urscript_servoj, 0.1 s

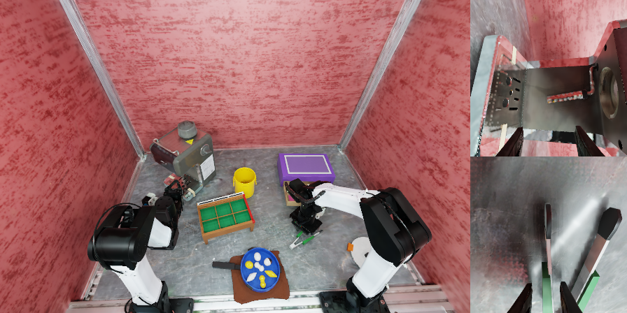R joints 23 100 57 -53 0 74, 241 -206 21, -10 -6 -99, -78 -62 11, 23. L joints -3 101 21 71 -7 -85, 411 301 117, 98 7 -16, 17 -10 98, 46. Camera -99 62 803, 70 -1 -71, -4 -100 -2
servoj([0.3932, 1.7444, 0.9871, -0.9178, -0.0028, 1.2969]) # right
rq_move(193) # right
servoj([-0.0498, 1.7660, 0.3719, 1.2326, -0.1275, -1.4900]) # left
rq_move(130) # left

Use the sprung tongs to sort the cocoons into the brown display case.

servoj([0.3925, 1.7208, 1.0170, -0.9954, -0.0025, 1.2955]) # right
rq_move(190) # right
servoj([-0.1087, 1.6701, 0.2221, 1.3010, -0.1987, -1.1344]) # left
rq_move(106) # left
